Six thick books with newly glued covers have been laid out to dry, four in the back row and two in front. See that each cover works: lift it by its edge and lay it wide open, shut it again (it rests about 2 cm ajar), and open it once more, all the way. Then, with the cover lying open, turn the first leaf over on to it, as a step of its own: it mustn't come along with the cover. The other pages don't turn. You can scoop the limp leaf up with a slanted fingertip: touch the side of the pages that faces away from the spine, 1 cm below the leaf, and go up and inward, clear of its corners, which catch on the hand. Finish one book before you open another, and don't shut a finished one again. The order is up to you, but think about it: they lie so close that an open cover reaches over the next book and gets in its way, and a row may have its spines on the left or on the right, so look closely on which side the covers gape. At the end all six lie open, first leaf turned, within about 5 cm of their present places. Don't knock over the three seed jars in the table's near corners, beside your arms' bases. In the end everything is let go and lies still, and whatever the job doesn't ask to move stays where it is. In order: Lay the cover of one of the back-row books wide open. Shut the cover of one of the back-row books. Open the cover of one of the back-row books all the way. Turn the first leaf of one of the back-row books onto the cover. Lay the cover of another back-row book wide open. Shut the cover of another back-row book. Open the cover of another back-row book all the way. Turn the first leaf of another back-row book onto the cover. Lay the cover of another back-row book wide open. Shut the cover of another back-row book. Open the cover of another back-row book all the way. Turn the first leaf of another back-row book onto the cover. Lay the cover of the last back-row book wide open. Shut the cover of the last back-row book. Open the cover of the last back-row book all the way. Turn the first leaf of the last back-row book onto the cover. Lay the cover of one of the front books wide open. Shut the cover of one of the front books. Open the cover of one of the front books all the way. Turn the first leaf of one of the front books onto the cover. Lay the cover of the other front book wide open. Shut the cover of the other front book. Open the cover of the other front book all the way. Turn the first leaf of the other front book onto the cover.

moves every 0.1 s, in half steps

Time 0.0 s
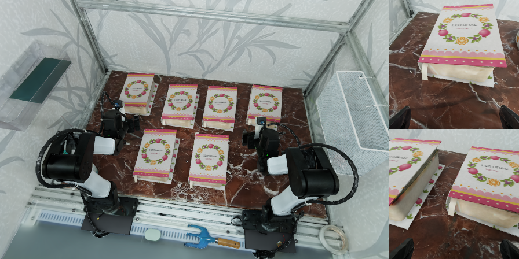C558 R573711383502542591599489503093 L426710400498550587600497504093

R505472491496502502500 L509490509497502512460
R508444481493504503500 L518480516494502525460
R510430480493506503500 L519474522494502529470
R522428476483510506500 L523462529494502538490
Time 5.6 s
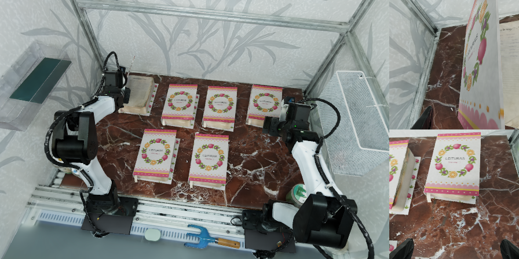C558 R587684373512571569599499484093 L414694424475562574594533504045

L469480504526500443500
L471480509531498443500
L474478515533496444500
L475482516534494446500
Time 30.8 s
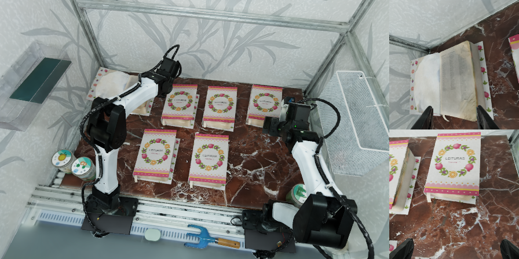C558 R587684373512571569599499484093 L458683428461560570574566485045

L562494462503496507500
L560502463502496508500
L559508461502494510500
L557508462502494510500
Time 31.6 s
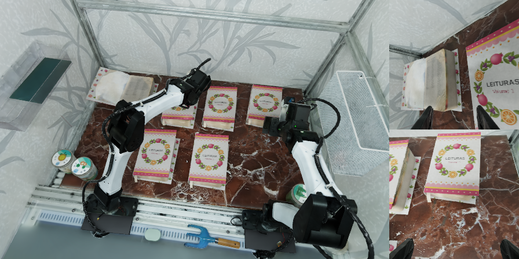C558 R587684373512571569599499484093 L483686420461557573572568485045

L552518460503496512500
L550520461504496514500
L548524462504496514500
L548526462505496515500
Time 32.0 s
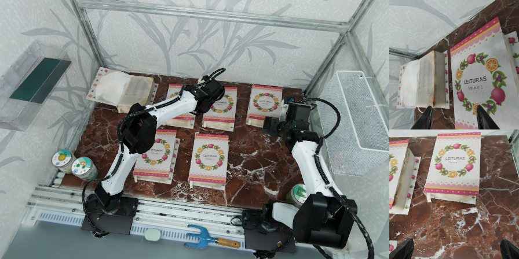C558 R587684373512571569599499484093 L494691416461555574570570485045

L545532463505496515500
L540536463506498517500
L532542465506498517500
L523540469506498517500
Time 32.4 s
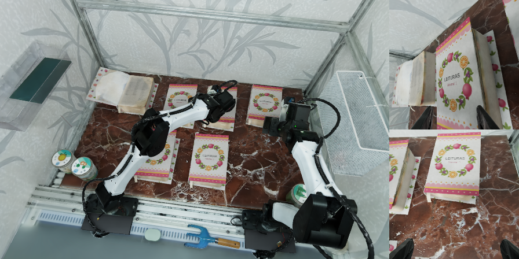C558 R587684373512571569599499484093 L503699411460552575567573485045

L514528478507498514500
L503524483506496513500
L496518491507496510500
L494518492506496508500
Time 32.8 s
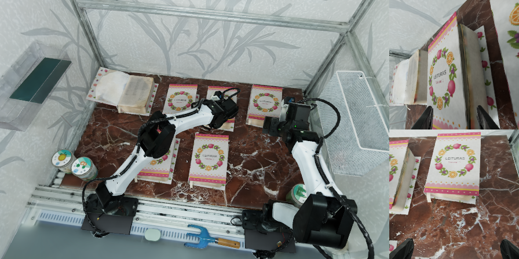C558 R587684373512571569599499484093 L505704410458551576565574486045

L494518492504498509500
L493516490504498509500
L487516491501498511500
L481516493502496513500
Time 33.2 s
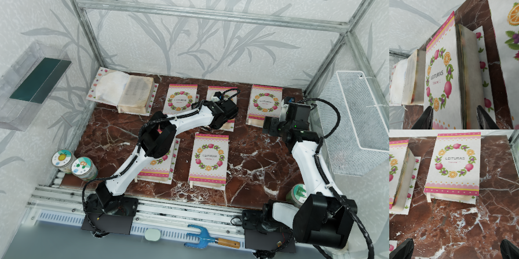C558 R587684373512571569599499484093 L506706410459550576566574487045

L476514496500496513500
L474514497500496513500
L474514497500496513500
L476510496500496513500
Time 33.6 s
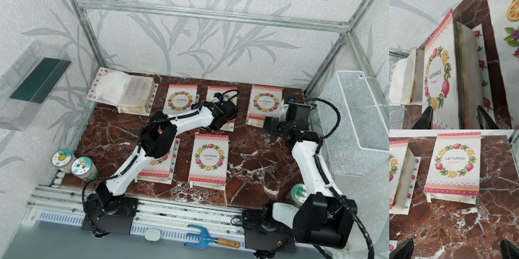C558 R587684373512571569599499484093 L505707410458550576566574487045

L477508498500496513500
L478506495500496513500
L478506495500496513500
L480502496501496511500
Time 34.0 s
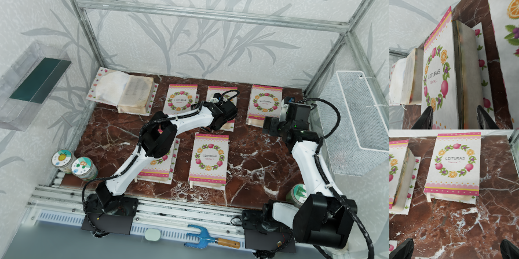C558 R587684373512571569599499484093 L505708410458550575565575487045

L480500496501496511500
L482502495501498511500
L487502495500498509500
L489502496501498506500
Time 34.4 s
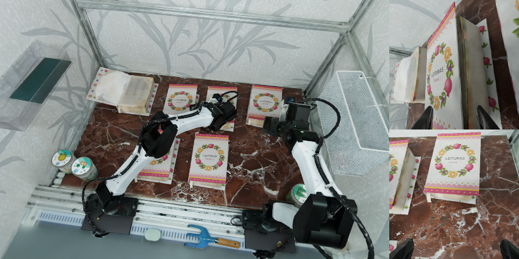C558 R587684373512571569599499484093 L503708410455548575563577488045

L495500498
hold
hold
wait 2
L494506505
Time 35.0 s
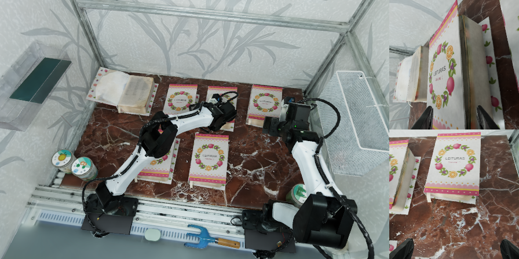C558 R587684373512571569599499484093 L503708410454547575562578489045

L486508509498498501500
L474506519498494501500
L467496529499492498500
L475480518499494498500
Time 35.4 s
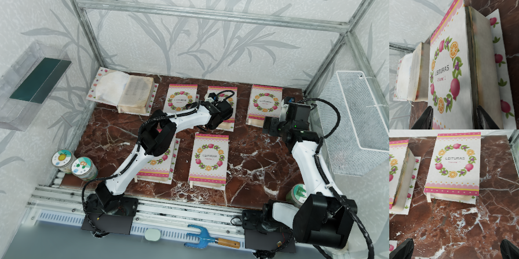C558 R587684373512571569599499484093 L498709412450547573561578491045

L487462506
L489448490502500486500
L483432484504502471500
L471414481506502457500
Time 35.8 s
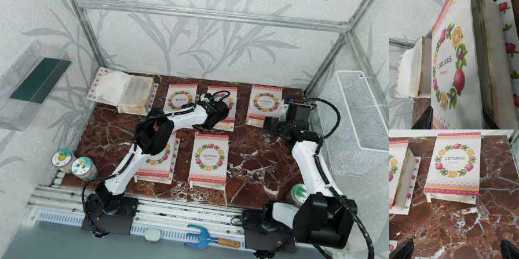C558 R587684373512571569599499484093 L493709410450550571561578489045

L472392491514502445500
L470392501516500440500
L468406502516502440500
L467426500512504441500
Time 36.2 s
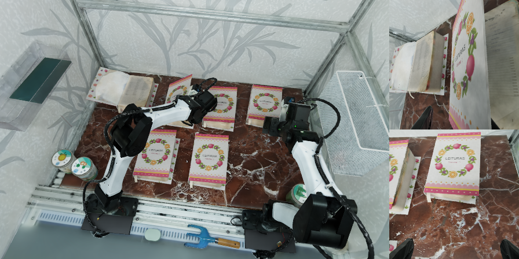C558 R587684373512571569599499484093 L483697408459556572578563495045

L467436500510504442500
L468438502513504439500
L467438505514504436500
L467446505515504433500
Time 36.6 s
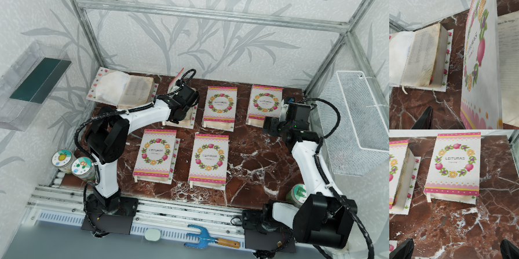C558 R587684373512571569599499484093 L472693406470563572590544499045

L473448508516504431500
L478456510516504431500
L483462510516504431500
L485466511518504430500
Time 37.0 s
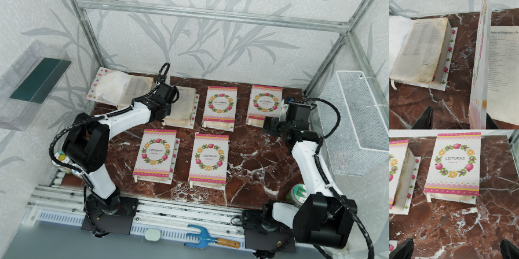C558 R587684373512571569599499484093 L461693406484567572598519505045

L486468513518506430500
L487468515518506430500
L487468519520506429500
L490472520520506431500
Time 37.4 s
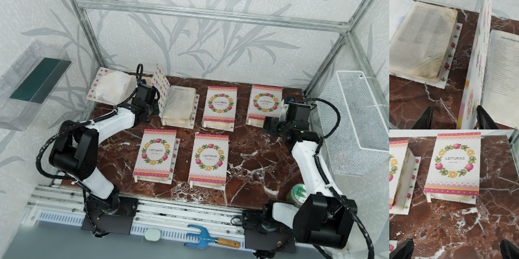C558 R587684373512571569599499484093 L452697406498569572599491512045

L488476521520508431500
L491478522522508434500
L489478523525510435500
L496480524526512439500
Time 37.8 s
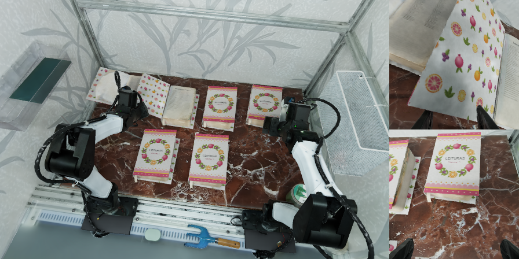C558 R587684373512571569599499484093 L442705405511569572592466519045

L498476528528512442500
L514464529529514458500
L517472527527514463500
L516484524522514467500
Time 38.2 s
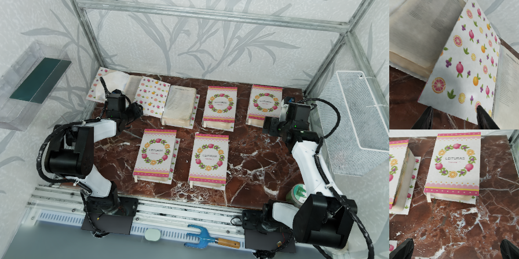C558 R587684373512571569599499484093 L438707407522561576583448518045

L509496520519512469500
L513494514515512475500
L517492512515514480500
L518492509514514482500
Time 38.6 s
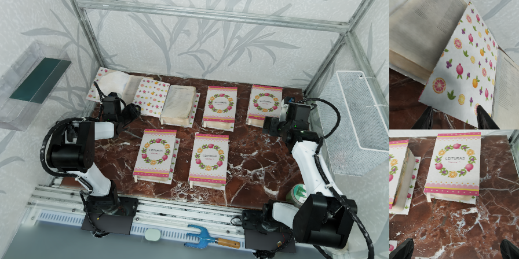C558 R587684373512571569599499484093 L436710409527557578577439518045

L518494509512514483500
L519496507512512483500
L518496505511512486500
L518498505511512486500
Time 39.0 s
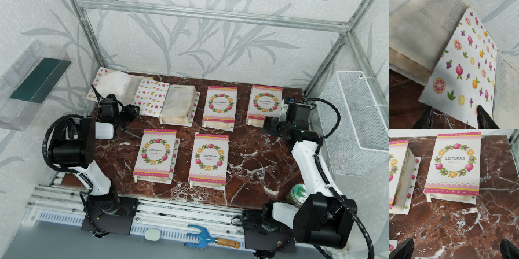C558 R587684373512571569599499484093 L435712409529554579574435517045

L520494504509514487500
L521492503508514489500
L525486501508514494500
L525484501509514496500
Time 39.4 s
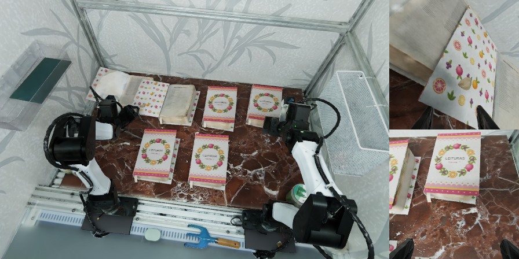C558 R587684373512571569599499484093 L434713409531553579572433517045

L525486501509514496500
L522484501509512496500
L521486501507512497500
L518490500505510497500
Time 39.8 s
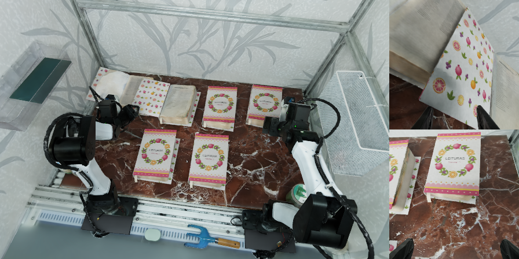C558 R587684373512571569599499484093 L435711410533550580571431514045

L515494499503508496500
L514498498501508497500
L507492501
L502488504
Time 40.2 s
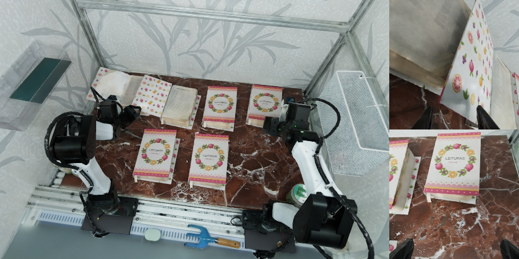C558 R587684373512571569599499484093 L437712409537550578570430512045

L499488503
L497488504
L497490504
L495488504
L497490504
L497490504
L497490504
L497492504
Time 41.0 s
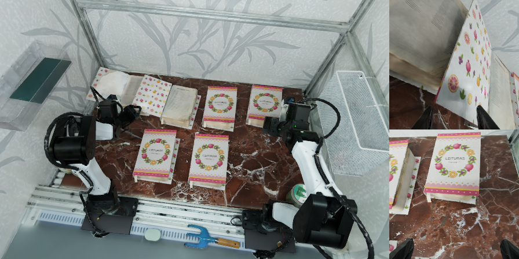C558 R587684373512571569599499484093 L437711409537550578570430511045

L498496501
hold
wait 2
L509476500501500511500
L518452500500500520500
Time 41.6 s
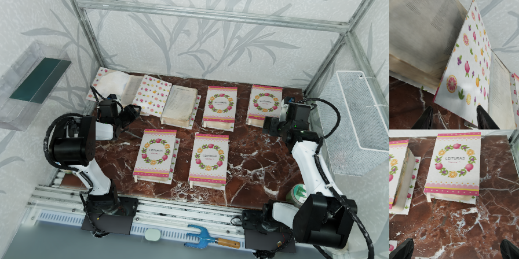C558 R587684373512571569599499484093 L438710409536550579572432511045

L531434501501502530500
L533432504500502538500
L541444503498502543500
L550448503498502547500
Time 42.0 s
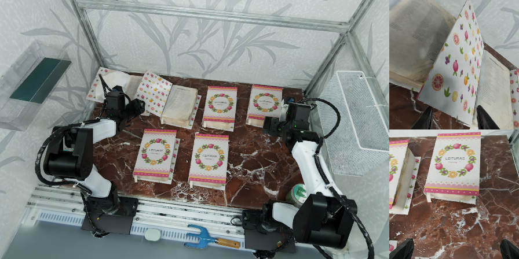C558 R587684373512571569599499484093 L443699409526556579584447510045

L561452502500504551500
L564454501500506551500
L564462499499508554500
L561466498499508554500
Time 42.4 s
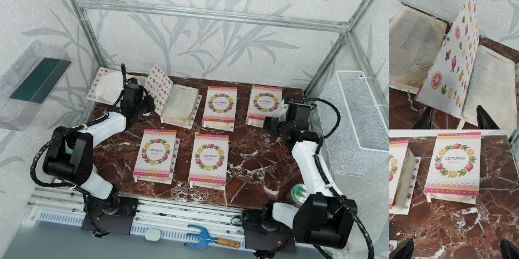C558 R587684373512571569599499484093 L454692408513561578596471506045

L557474500499508554500
L551482505498504556500
L544490513498500556500
L543490515499500558500
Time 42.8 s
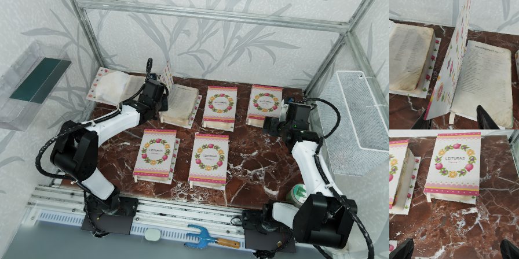C558 R587684373512571569599499484093 L466686408503563578600496499045

L537504509495498560500
L532518503492496563500
L533532500489496565500
L534538497490496567500
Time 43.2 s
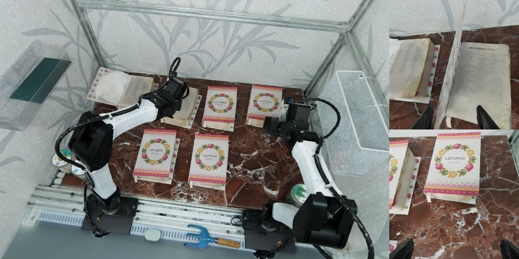C558 R587684373512571569599499484093 L477685409490562578597522495045

L537544498489494565500
L535548499489494565500
L531556501490494562500
L525564501490494562500
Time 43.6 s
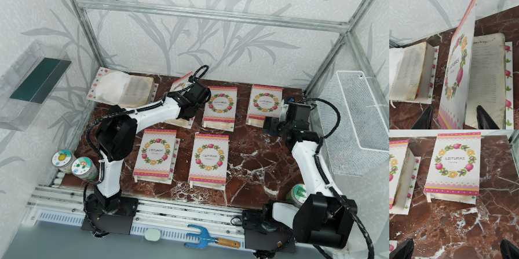C558 R587684373512571569599499484093 L488690410476559577588546492045

L518572505490492562500
L512570507491492560500
L495554504494492549500
L486548504495492545500
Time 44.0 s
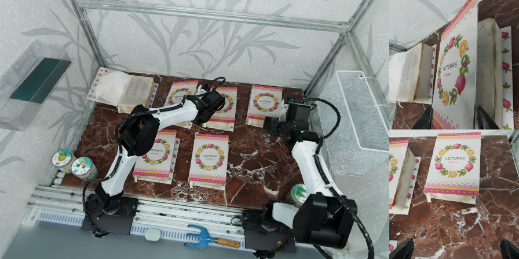C558 R587684373512571569599499484093 L495699411464556575577564490045

L485540505495492542500
L491542509496492539500
L487546506496492537500
L482538500495494531500
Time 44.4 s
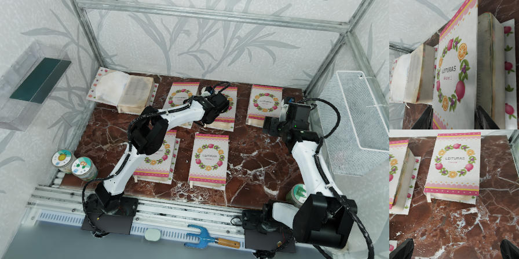C558 R587684373512571569599499484093 L497704413456552574569572490045

L479532497498494523500
L477528498500494518500
L478526499501494517500
L482530500499494516500
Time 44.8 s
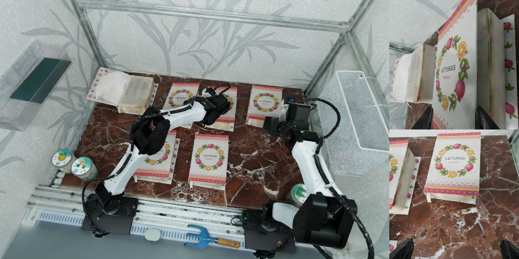C558 R587684373512571569599499484093 L497704413455551573567574490045

L486534498499494516500
L491538495499494516500
L491534495500494513500
L489528496500494513500
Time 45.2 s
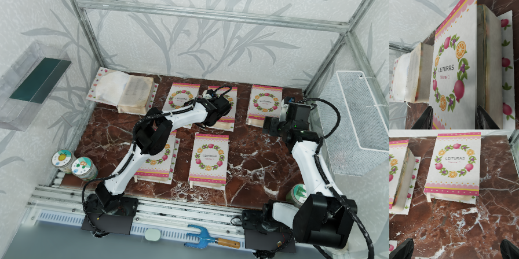C558 R587684373512571569599499484093 L497707413454551573566575490045

L488522497502494513500
L486518498502494513500
L485518496502496513500
L485518496501496511500
